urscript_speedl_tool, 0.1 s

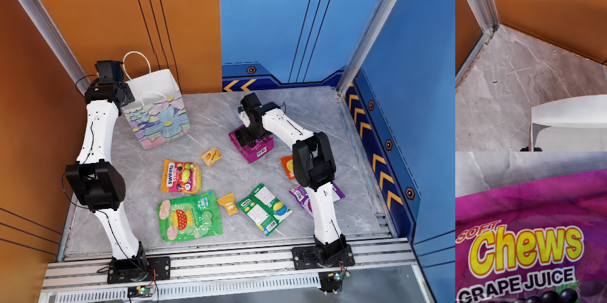R 89 903 596, -11 97 23, 89 -1 45, 91. L -392 704 638, -33 72 61, 87 -1 49, 3. Camera 954, 0 86 51, 100 1 0

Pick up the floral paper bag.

speedl(in_tool([0.001, 0.005, -0.005, 0.00, 0.00, 0.00]), a=5) # right
rq_move(1) # right
speedl(in_tool([-0.016, 0.019, -0.099, -0.01, 0.30, 0.03]), a=5) # left
rq_move(255) # left
